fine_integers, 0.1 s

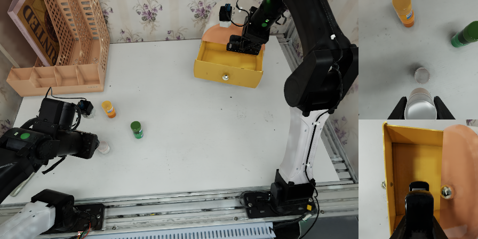R 438 -245 237, 24 23 -94, 94 -31 16, 26. L 199 239 102, 44 -14 -89, -31 -95 -1, 34. Camera -122 -8 718, 53 -3 -85, -7 -100 -1
43752,-24538,23746,-24551,-18235,-5173,2585,19853,23908,10228,29491,-4677,7301,3414

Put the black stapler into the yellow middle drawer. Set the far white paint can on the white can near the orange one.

43979,-24538,22167,-24505,-18164,-5143,2055,20946,23437,9210,29482,-4630,7386,2899
